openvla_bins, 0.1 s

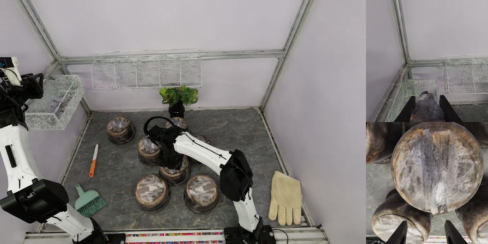R -58 199 835, -9 61 79, 98 19 -4, 50. L -540 -166 682, -1 -72 69, 100 1 2, 32. Camera 893, -2 -65 -76

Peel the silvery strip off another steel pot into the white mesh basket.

130 131 129 134 129 121 138 124 129 139 120 129 128 0
